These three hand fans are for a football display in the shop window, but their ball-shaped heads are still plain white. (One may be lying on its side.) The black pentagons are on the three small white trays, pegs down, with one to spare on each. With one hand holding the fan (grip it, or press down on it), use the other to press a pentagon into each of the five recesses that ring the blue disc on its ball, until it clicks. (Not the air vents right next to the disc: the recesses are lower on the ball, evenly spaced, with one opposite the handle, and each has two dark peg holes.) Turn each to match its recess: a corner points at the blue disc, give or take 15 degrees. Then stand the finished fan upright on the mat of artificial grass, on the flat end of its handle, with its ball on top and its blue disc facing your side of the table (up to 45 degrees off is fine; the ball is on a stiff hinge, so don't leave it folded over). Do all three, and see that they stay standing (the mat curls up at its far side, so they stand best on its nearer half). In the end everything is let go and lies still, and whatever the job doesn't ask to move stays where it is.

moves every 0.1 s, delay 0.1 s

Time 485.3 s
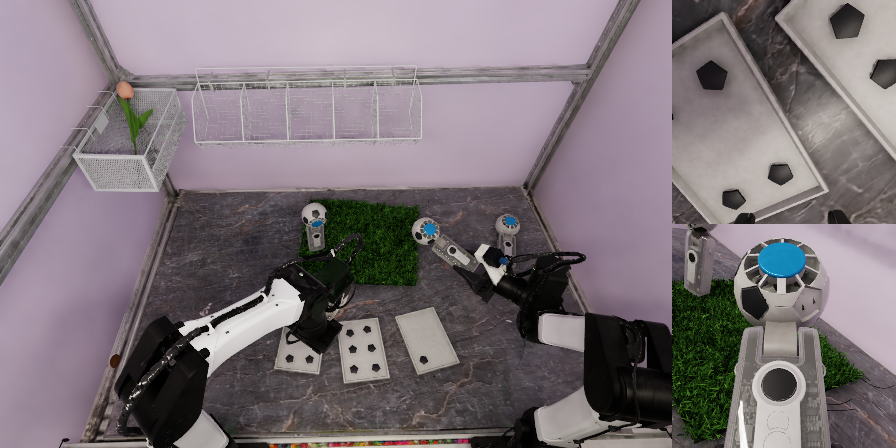C550 R572685380429516569561465571047 L485704335503600507579501439033

R505506484515491492490 L497511497500514497500
R501508484510492495490 L502510501501512496500
R500510485506493496490 L506509503501510496500
R501512487503495497490 L505512502500509496500
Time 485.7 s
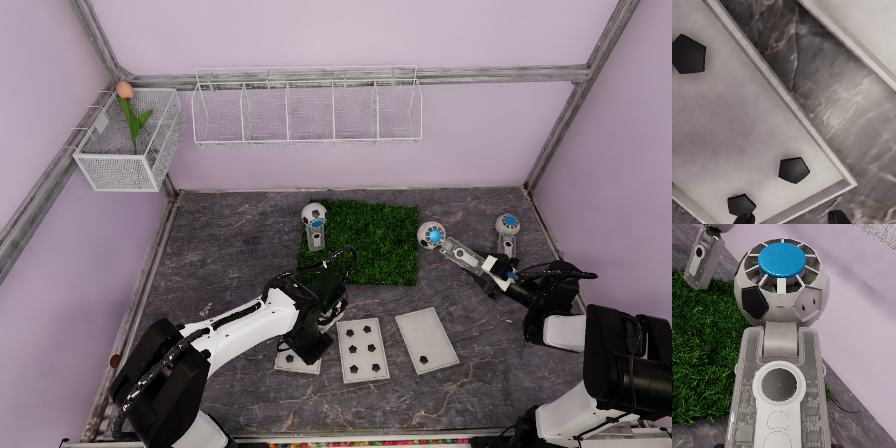C550 R575683378426510567553446566047 L481710333502600505571502430033

R502514487501496498490 L505511503500508497500
R501515488499496500490 L506510503500507497500
R500517488498497500490 L506510502499506497500
R500517489497497501490 L505510502499505498500
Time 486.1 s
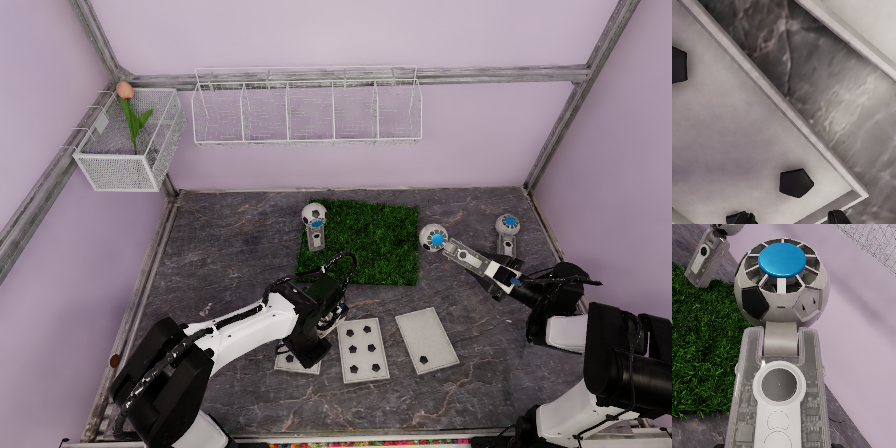C550 R576683378425508566549440563047 L481713333503600506567503426033

R500516489497497501490 L504511501499505498500
R501515490497498501490 L504511501499504498500
R500515490496498501490 L504509501499504498500
R499515490495498502490 L505505502499503498500
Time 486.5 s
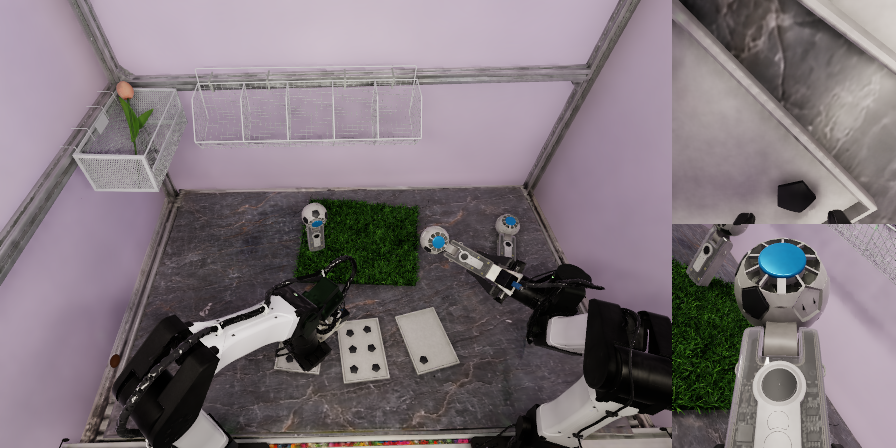C550 R577683377425507565547436561047 L481716333502600505565503424033

R498516490494499502490 L505502503499502498500
R498517491493499503490 L505502502499502498500
R498517491492499503490 L505502502499502498500
R498517492492499503490 L505501502499502498500
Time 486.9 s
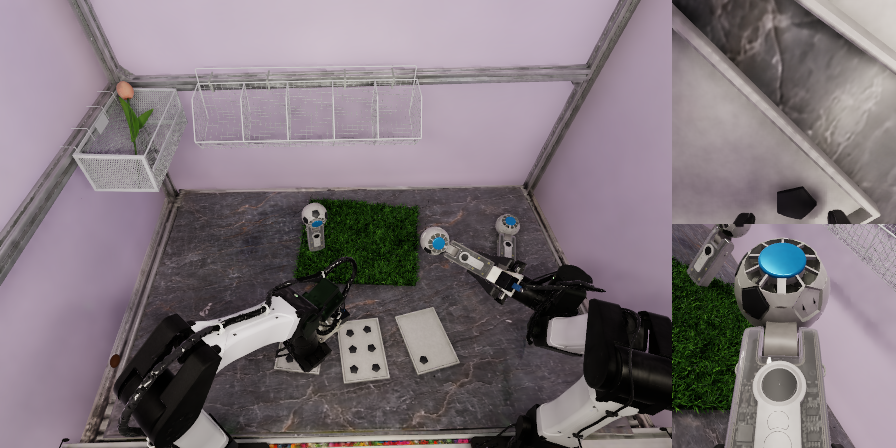C550 R577683377424506565546435560047 L481716333502600506564503424033

R499514493493499503490 L504501502
R499511496494500502490 L504499501
R500506498496500502490 L504498501
R500503499497500501490 L504498501
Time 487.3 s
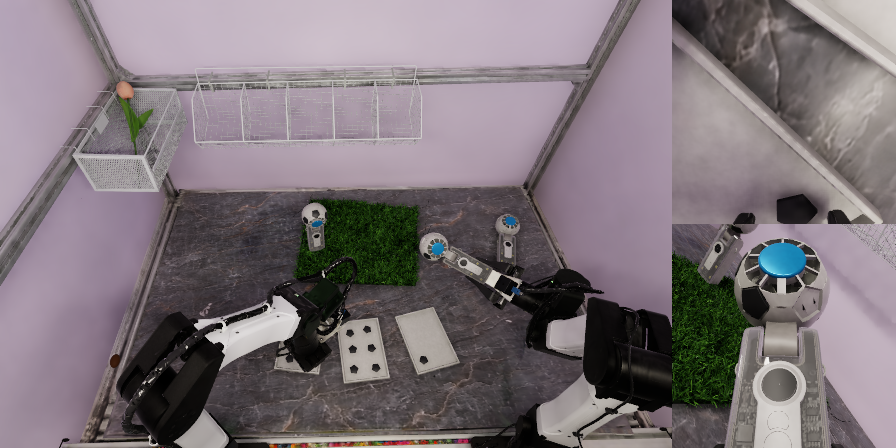C550 R577686375424508564547439564047 L481717333503600505563502423033

L503498502
L502498502
L502498502
hold
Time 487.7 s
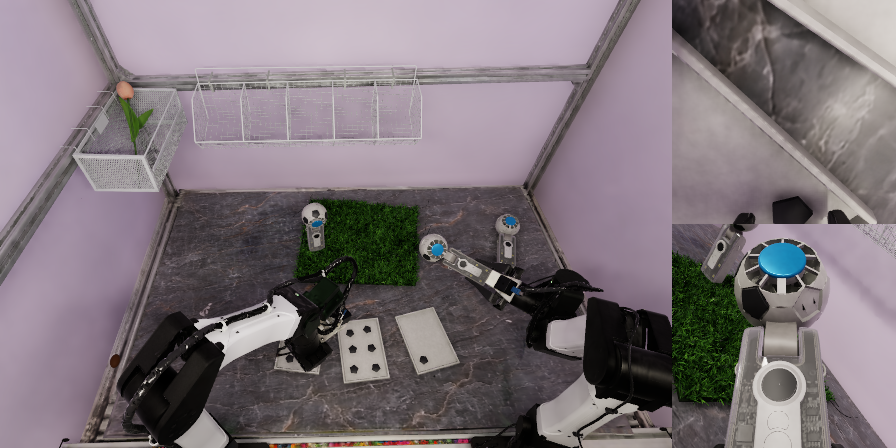C550 R577687375424509564548441565047 L482717333504600504563501422033

R500498500
R500498500
R500498500
R500498500
R500498500
R500498500
R500498500 L498505499498500501500
R500498500 L497509498497500503500
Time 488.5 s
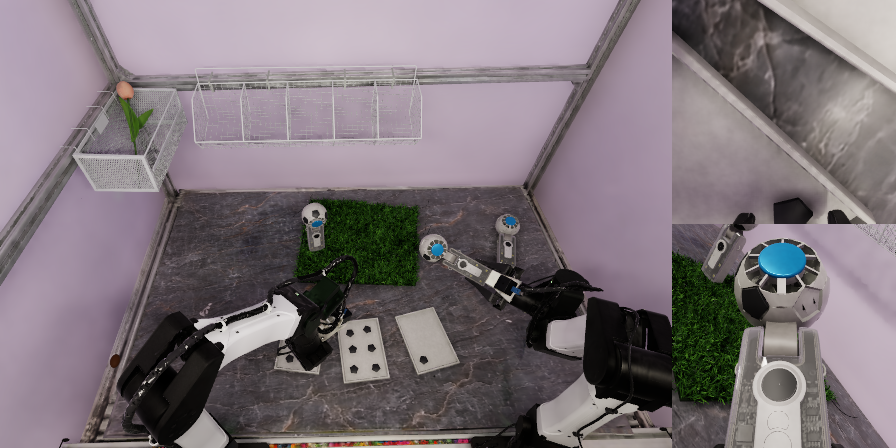C550 R577687375424509564548441565047 L482717333504600504563501422033

R500498500 L496512497496500504500
R500498500 L496512496496500504500
R500498500 L496510497496500503500
L496511496496500503500
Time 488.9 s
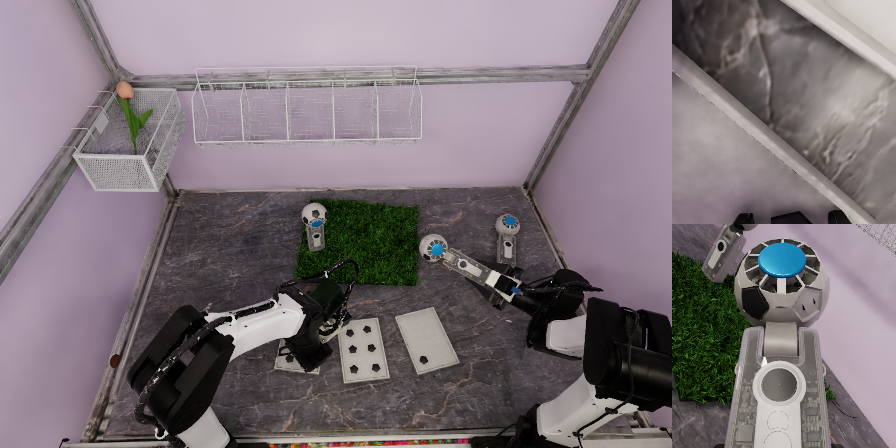C550 R577687375424509564548441565047 L481719333501600501563500423033

L496511496497500503500
L495511495497500502500
L495510495498500502491
L496509496498500502491
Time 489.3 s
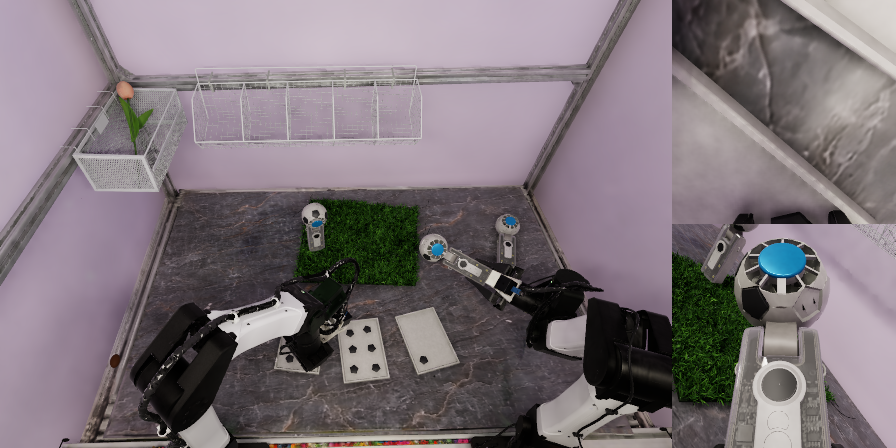C550 R577687375424509564548441565047 L481719333500600500563500423029

L496508495498500501491
L497507495
L496507495498500501495
L496507495
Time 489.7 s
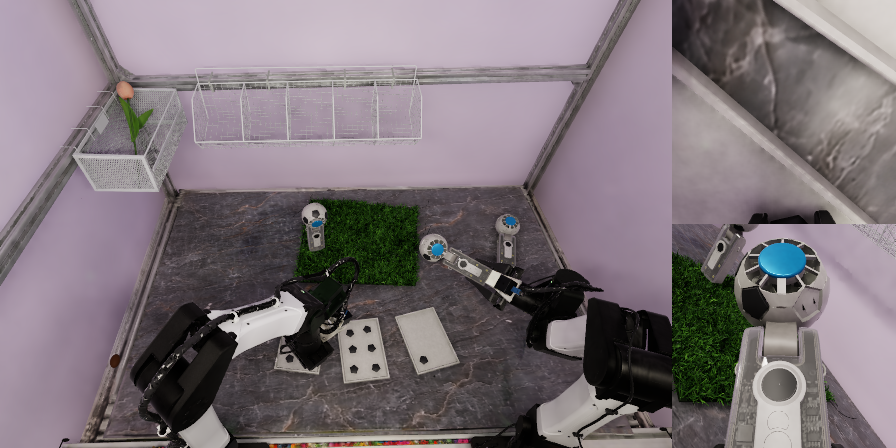C550 R577687375424509564548441565047 L482719333501600500563500423021

L496507495498500501492
L496507495498500501493
L496507494498500501495
L496507494498500501495
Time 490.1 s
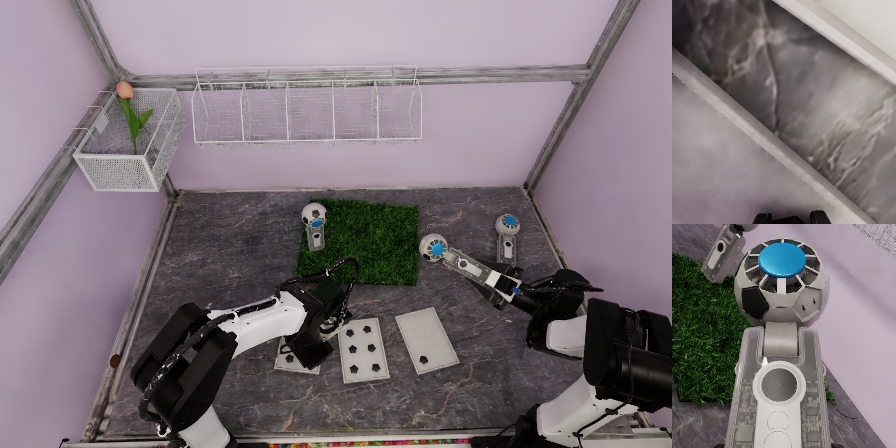C550 R577687375424509564547441565046 L482719334501600500564500423018

L496507494498500501495
L498502495498500501505
L499497495
L499486496499500500500
L499476497499500499500
L505458504499500494500
L514441513501500488500
L524432523503500483500
L528432524502501481500
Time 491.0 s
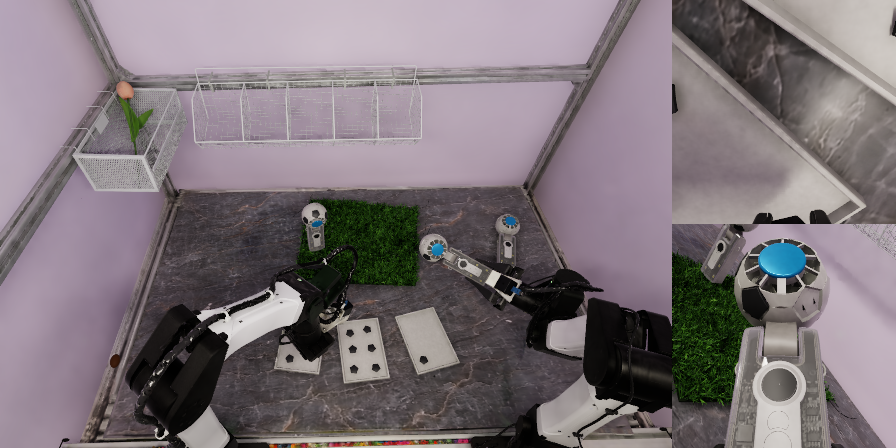C550 R577687375424509564547441565046 L484710337507600500564495424018

L531438524501502482500
L533443524500502482500
L536450525498502482500
L538454526498502482500
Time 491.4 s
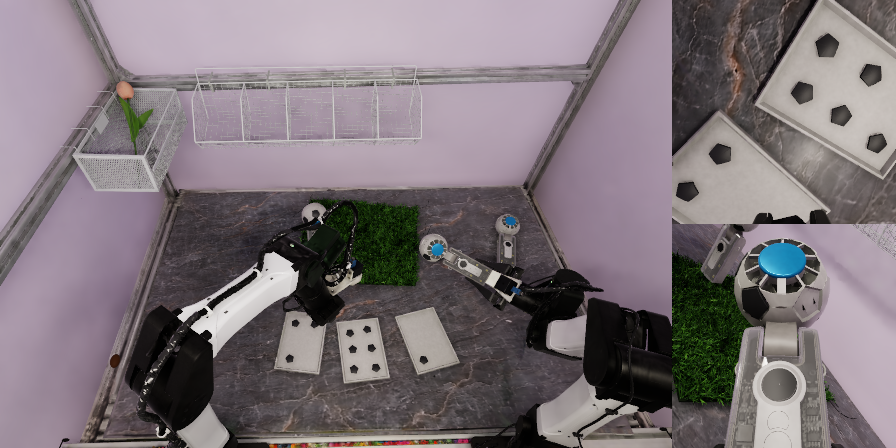C550 R577687375424509564547441565046 L495692348526596505563487423018

L540454528498502482500
L542453529499502481500
L539458525499501483500
L535463521499501484500
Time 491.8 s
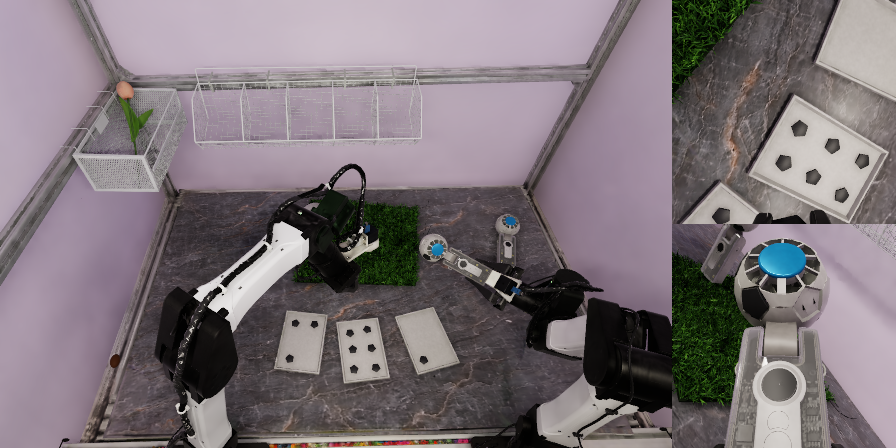C550 R577687375424509564547441565046 L507680360542590504559476423018

L531468518498500486500
L532470518499500486500
L534470519499500486500
L535471518499500486500
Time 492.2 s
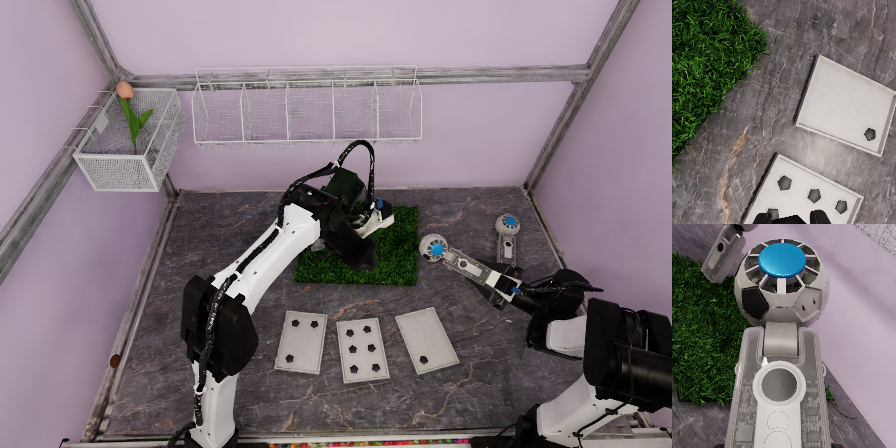C550 R577687375424509564547441565046 L518673368554584505555469422018

L538473518499500485500
L538476516499500486500
L537479515499500486500
L530482508499500489500
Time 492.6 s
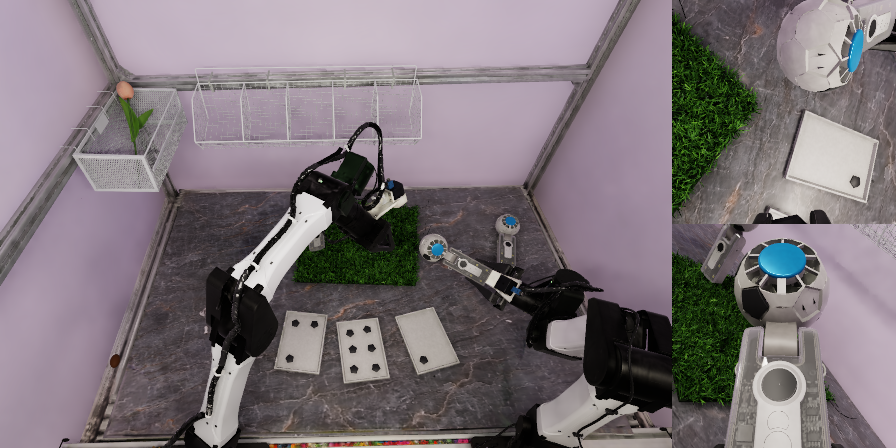C550 R577687375424509564547441565046 L528668377564577506551463423018

L527488502500501491500
L525492500501501492500
L525492501502501491500
L523494502502501492500
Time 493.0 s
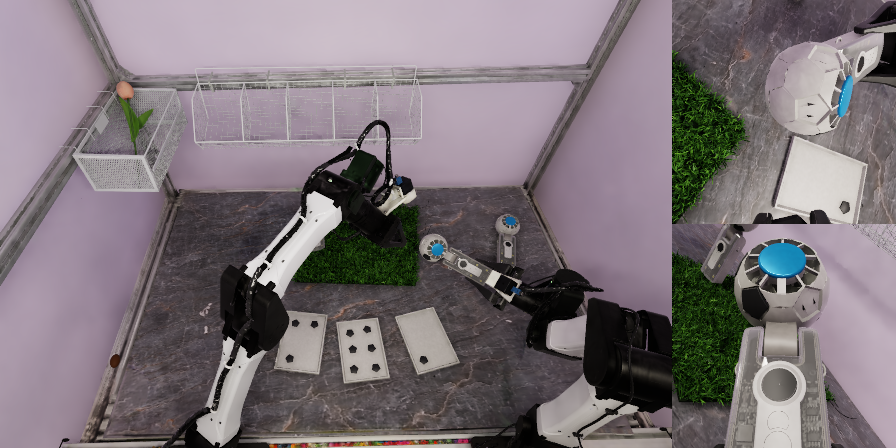C550 R577687375424509564547441565046 L535668379569573505549459423018

L520496502502500493500
L518498502501500494500
L517498501501501494500
L517495501502501494500
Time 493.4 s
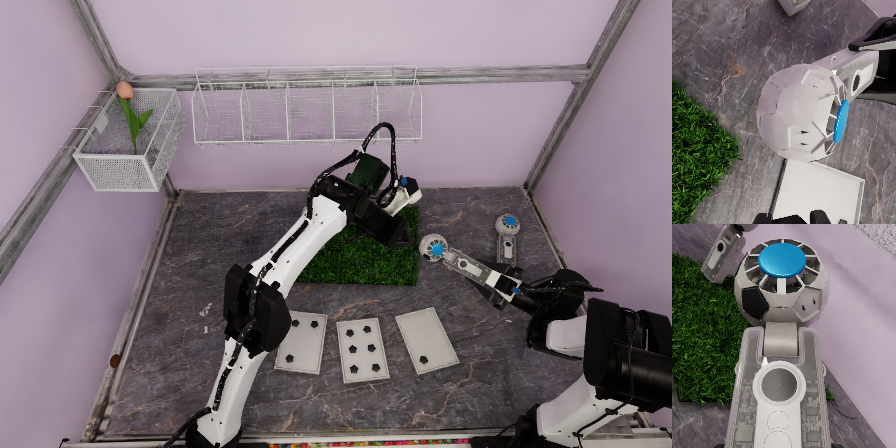C550 R577687375424509564547441565046 L538670380571571505548457423018

L517496500502501495500
L516496500501501495500
L513496499501501496500
L510494499501501496500
